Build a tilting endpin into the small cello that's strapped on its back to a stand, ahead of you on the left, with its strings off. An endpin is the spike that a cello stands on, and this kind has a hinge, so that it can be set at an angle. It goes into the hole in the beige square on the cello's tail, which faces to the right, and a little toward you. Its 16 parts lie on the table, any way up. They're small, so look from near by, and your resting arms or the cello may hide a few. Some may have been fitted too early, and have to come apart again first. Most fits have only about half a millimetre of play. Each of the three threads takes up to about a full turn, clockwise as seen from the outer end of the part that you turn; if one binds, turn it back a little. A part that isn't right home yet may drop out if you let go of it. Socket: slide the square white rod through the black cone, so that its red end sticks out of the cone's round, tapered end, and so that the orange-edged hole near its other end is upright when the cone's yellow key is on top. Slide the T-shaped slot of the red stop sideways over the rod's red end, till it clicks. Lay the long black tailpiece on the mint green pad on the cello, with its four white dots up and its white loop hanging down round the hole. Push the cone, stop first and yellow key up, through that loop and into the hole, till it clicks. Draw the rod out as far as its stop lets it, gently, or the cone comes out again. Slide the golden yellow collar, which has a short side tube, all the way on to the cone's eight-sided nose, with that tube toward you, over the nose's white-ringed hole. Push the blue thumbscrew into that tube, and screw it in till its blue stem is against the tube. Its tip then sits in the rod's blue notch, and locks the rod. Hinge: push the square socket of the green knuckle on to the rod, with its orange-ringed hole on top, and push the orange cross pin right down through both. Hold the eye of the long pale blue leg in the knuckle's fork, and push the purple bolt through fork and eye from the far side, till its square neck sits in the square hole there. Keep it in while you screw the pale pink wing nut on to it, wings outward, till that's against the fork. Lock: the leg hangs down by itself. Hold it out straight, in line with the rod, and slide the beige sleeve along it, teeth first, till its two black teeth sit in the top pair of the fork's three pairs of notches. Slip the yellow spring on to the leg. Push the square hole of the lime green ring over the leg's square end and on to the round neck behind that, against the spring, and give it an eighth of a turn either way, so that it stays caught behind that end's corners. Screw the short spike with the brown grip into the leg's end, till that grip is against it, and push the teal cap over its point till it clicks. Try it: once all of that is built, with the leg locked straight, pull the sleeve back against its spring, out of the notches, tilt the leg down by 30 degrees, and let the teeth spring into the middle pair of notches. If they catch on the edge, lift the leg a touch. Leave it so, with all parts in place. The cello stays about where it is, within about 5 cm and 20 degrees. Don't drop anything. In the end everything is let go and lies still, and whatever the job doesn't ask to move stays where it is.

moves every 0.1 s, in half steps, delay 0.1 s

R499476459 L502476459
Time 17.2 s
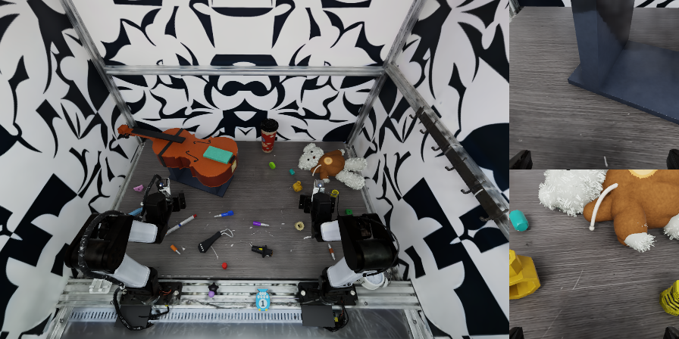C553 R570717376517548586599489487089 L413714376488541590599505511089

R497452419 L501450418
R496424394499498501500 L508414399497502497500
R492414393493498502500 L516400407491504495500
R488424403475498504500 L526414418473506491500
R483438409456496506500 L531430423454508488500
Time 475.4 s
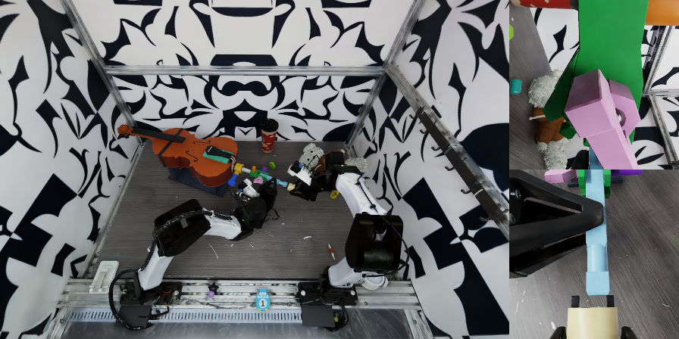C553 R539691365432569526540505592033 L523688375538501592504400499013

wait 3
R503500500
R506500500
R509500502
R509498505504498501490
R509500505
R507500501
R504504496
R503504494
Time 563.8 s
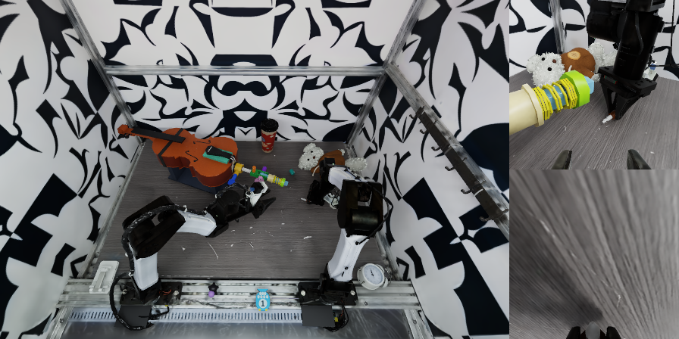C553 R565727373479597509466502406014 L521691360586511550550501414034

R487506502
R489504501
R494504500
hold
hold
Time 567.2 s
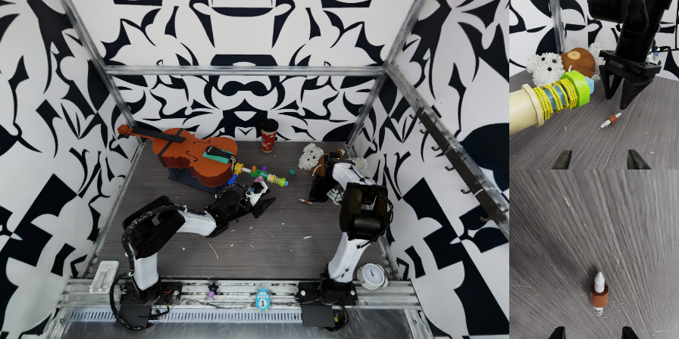C553 R566717373477597511468503405034 L521691360586511550550501414034

R515454454509448505500
R513456455512444505500
R509454460517442505500
R508452461520440505500
R506454460522440506500
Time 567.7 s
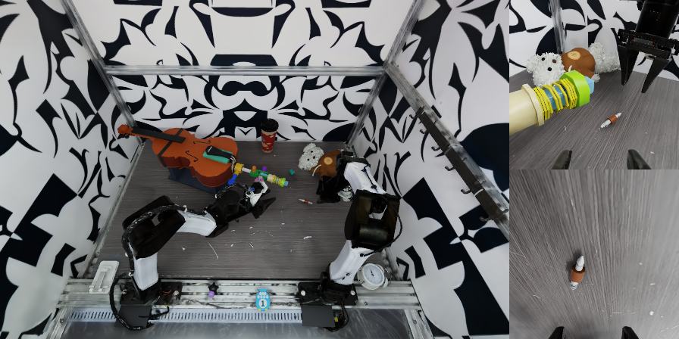C553 R570708366471595510495508400034 L521691360586511550550501414034

R506458460522440506500
R505460459523440504500
R502460459524440506500
R499462459526442504500
R498464458526442504500
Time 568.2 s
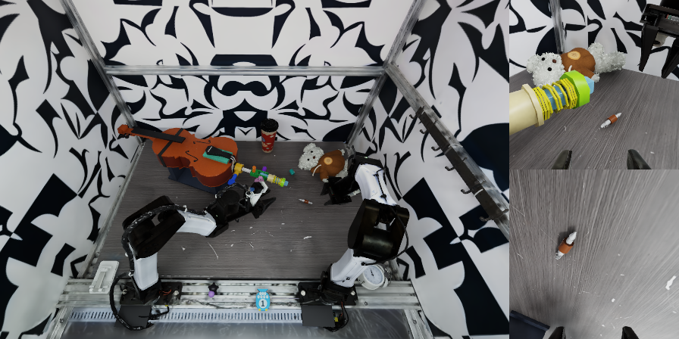C553 R572700359465593512527522406034 L521691360586511550550501414034

R496468459527442506500
R494472459526442507500
R494476462527444506500
R491480465527444506500
R490482469530444506500
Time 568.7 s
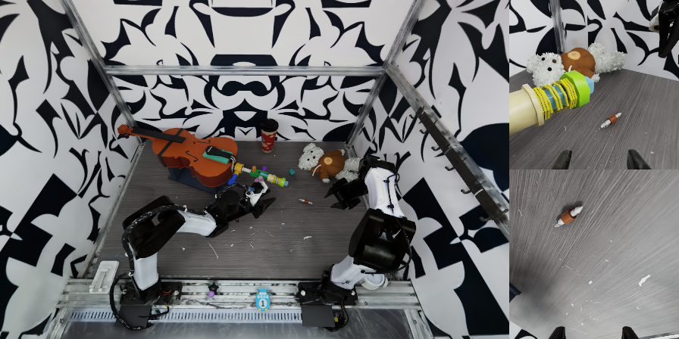C553 R574693353460590515553536423034 L521691360586511550550501414034

R489484474530444506500
R488486478532446507500
R486488482534446507500
R486490485534446507500
R487492488536448505500
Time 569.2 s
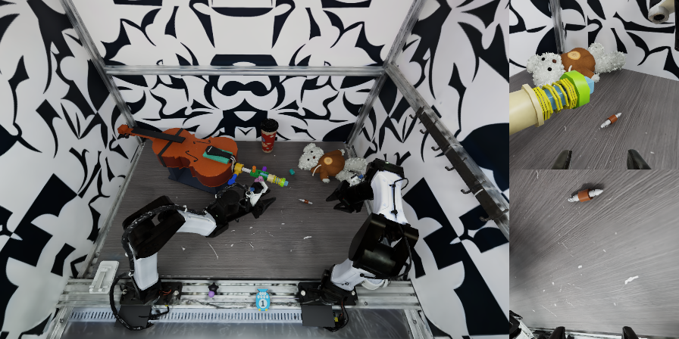C553 R574690349454587517572548450034 L521691360586511550550501414034

R488494495537448507500
R489496498540450506500
R489498503540450506500
R489502506540450506500
R489506512540450506500
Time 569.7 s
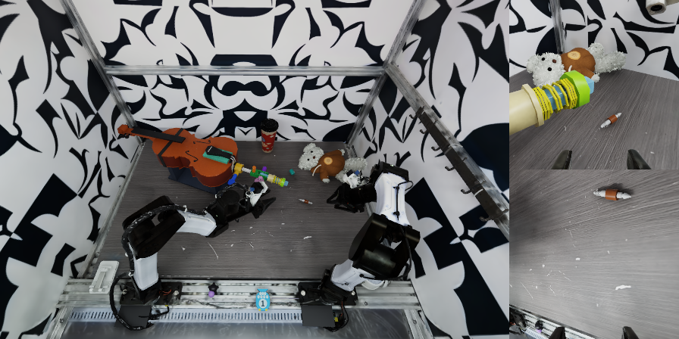C553 R574688348448583520582555483034 L521691360586511550550501414034

R491512516539452508500
R493520520539452508500
R494524524540454509500
R494528530544456508500
R496530534546456509500
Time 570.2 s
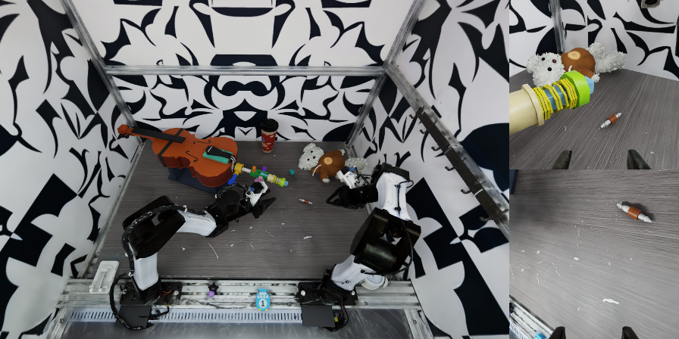C553 R573690351441578521581556518034 L521691360586511550550501414034

R496536537547456507500
R498538541547458507500
R497542543548458506500
R497544543550460507500
R497548543550460507500
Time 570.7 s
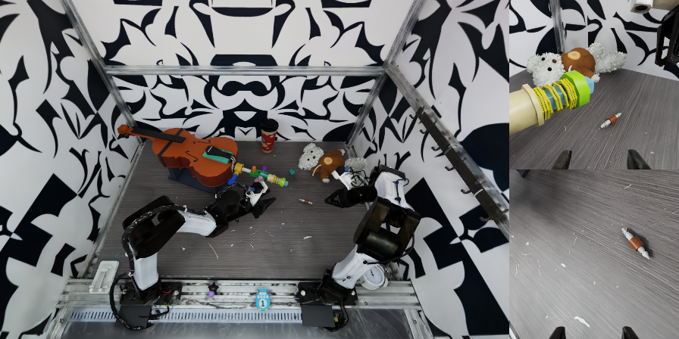C553 R574696357434571523571549551034 L521691360586511550550501414034

R495550541551462509500
R495550538553462507500
R492550536553464507500
R490550534553464507500
R486552533554466509500
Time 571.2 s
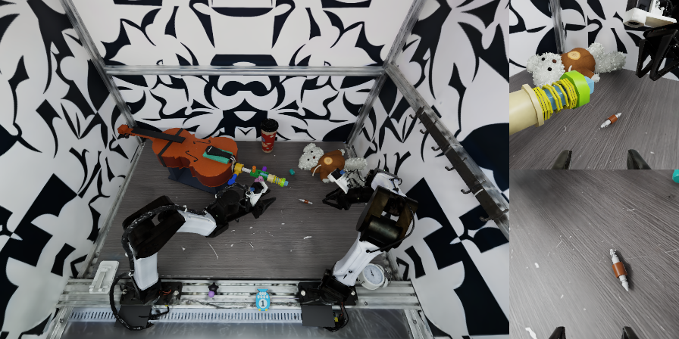C553 R574705363427564525555532577034 L521691360586511550550501414034

R483554531554468509500
R484550526551472509500
R487538521543478506500
R482530516532484507500
R478526512523488507500
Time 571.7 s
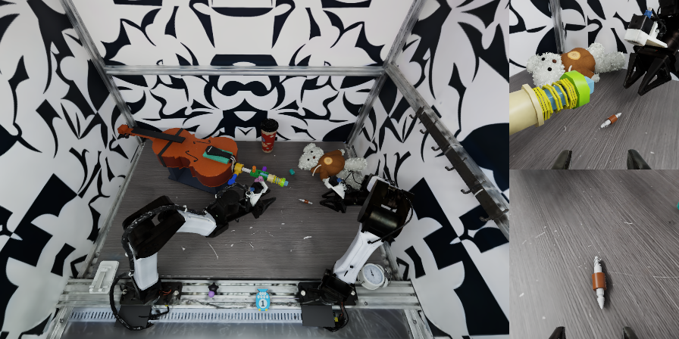C553 R574714368423557528540510591034 L521691360586511550550501414034

R474526508516492509500
R473528506510494509500
R475526504509496511500
R476526505508496510500
R475526504508496510500
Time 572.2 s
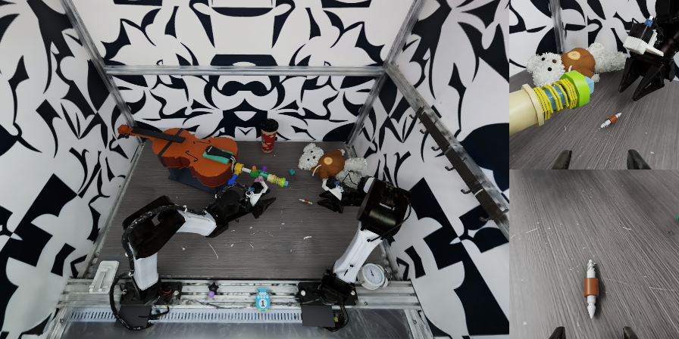C553 R572717370422555530536501593034 L521691360586511550550501414034

R476522503505496510500
R479518500503498511500
R483514498502498510500
R484512497501498511500
R484510494499498510500
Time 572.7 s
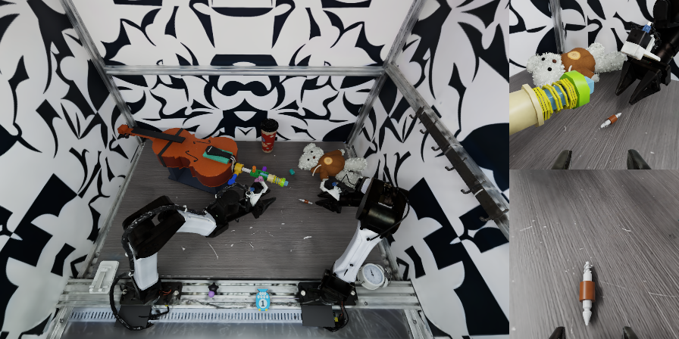C553 R571719371422554530535498594034 L521691360586511550550501414034

R484510494499500510500
R486508495499500510500
R491504498500500506500
hold
hold
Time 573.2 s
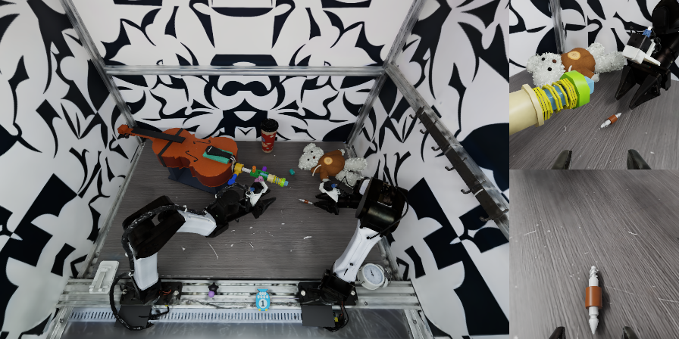C553 R569721370419551530534499594034 L521691360586511550550501414034

hold
hold
hold
R486514504
R476524508
R476524508
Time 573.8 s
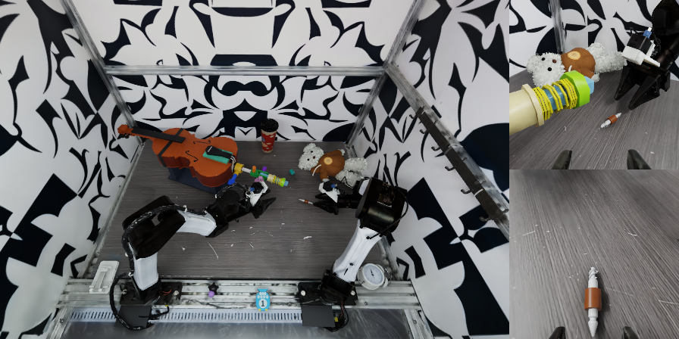C553 R568721370419550530534499594034 L521691360586511550550501414034

R482520514499502501500
R488520516
R488520513
R488518511
R491516510
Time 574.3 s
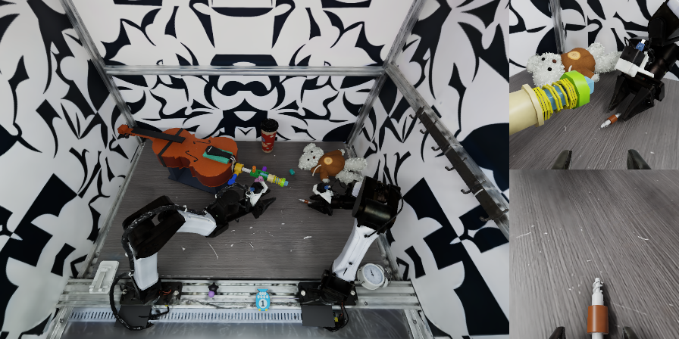C553 R564725372419550529532498595034 L521691360586511550550501414034

R492514512
R491516510
R489516509
R493512507
R499506507
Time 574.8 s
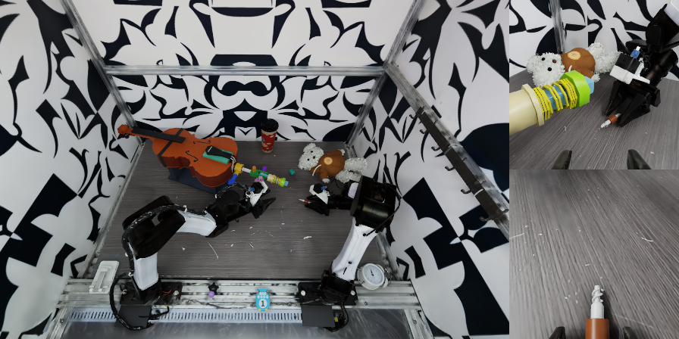C553 R561728373419550529533498595034 L521691360586511550550501414034

R503502506
R502502504
R502502504
R503502503
R501502501499502501466
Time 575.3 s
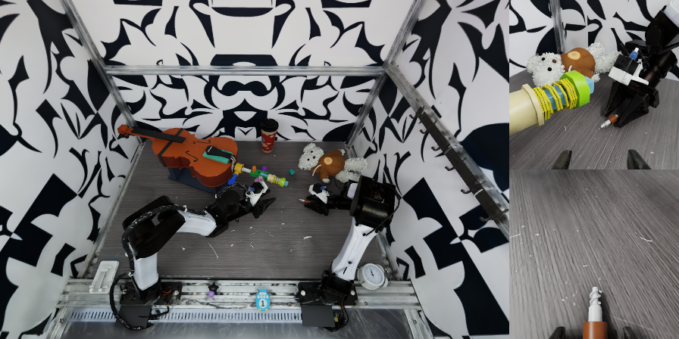C553 R561728373419550530533498594034 L521691360586511550550501414034

R501502501499502501466
R501502501500502500486
R503502500500500500487
R503502500500500500487
hold
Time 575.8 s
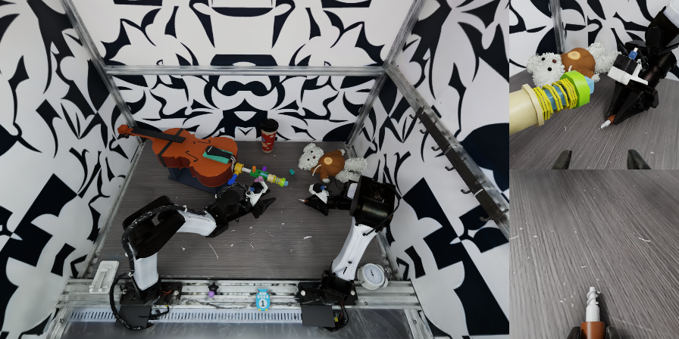C553 R561728373418549530534499594014 L521691360586511550550501414034

hold
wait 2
R501470499
R500438500
R500426506517500491490
R504416514536502484490
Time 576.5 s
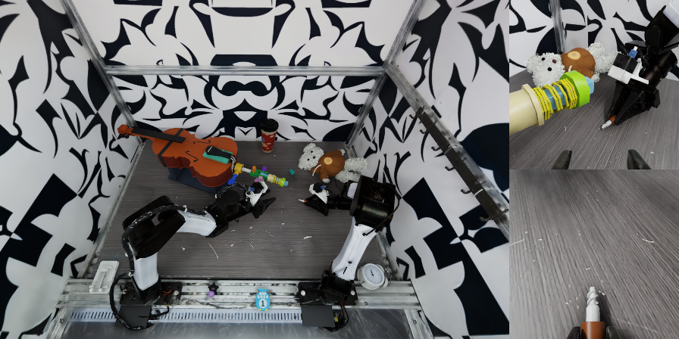C553 R561727373418549529534502594014 L521691360586511550550501414034

R504426517548502479490
R504446520551502479490
R504458522554504479490
R504458525558504477490
R503450527561504477490
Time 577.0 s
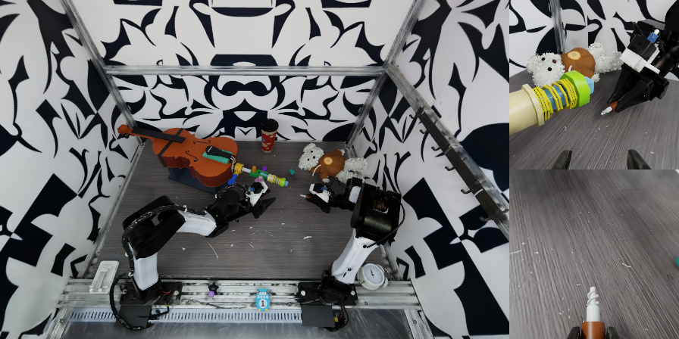C553 R560718373423548541534477591014 L521691360586511550550501414034

R503442530565504475490
R501436528567502477490
R500432524567502477490
R497426519568502478490
R494422513568502478490
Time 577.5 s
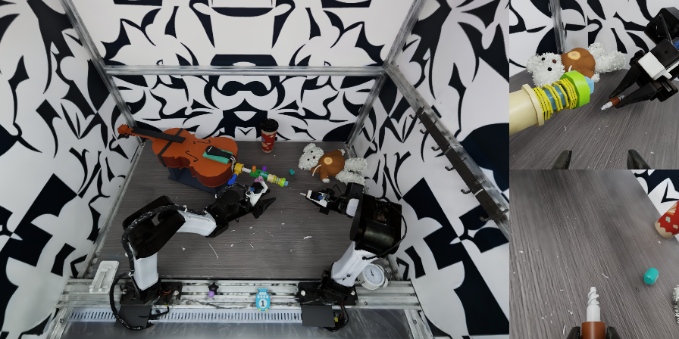C553 R560714373428541556531447579014 L521691360586511550550501414034

R489416506571502478490
R488410505571502478490
R483404498571502478490
R481400494573504479490
R474398487573504479490
